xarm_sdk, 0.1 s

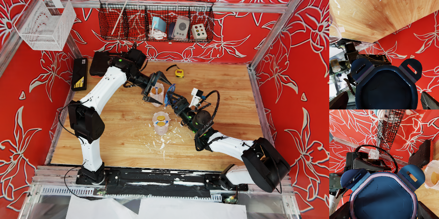R 314 -29 252, 75 65 13, 30 -15 -94, 86. L 330 2 253, -21 -86 -47, 86 -39 33, 92. Camera -112 -10 908, 48 1 -88, 4 -100 1
right.set_servo_cartesian([313.9, -29.0, 251.7, -82.1, -18.0, -51.4])
right.set_gripper_position(781)
left.set_servo_cartesian([329.7, 1.7, 253.5, 144.8, 54.7, 35.6])
left.set_gripper_position(837)

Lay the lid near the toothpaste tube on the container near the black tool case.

right.set_servo_cartesian([313.7, -29.1, 251.3, -82.2, -18.0, -51.4])
right.set_gripper_position(681)
left.set_servo_cartesian([330.9, 1.8, 254.3, 144.5, 54.4, 35.4])
left.set_gripper_position(850)
